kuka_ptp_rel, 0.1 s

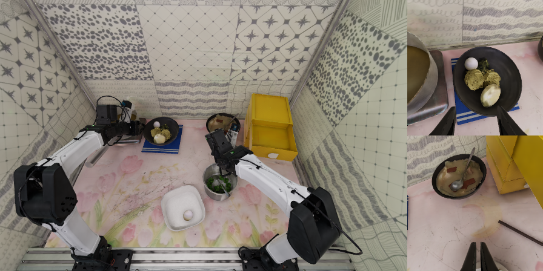R joints 33 90 70 -32 35 45, 390 -166 184, 73 -20 -66, -36 -93 -11, 7. L joints -2 104 83 -20 14 2, 513 249 186, 72 -29 -63, -24 -96 16, 50. Camera -46 -58 800, 63 -1 -78, 0 -100 1

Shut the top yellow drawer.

R: PTP_REL {A1 -0.36, A2 -3.62, A3 -3.23, A4 0.23, A5 -0.44, A6 -1.86}
R: GRIP(6.9)
L: PTP_REL {A1 1.10, A2 -3.00, A3 -2.61, A4 0.09, A5 1.83, A6 2.26}
L: GRIP(49.9)
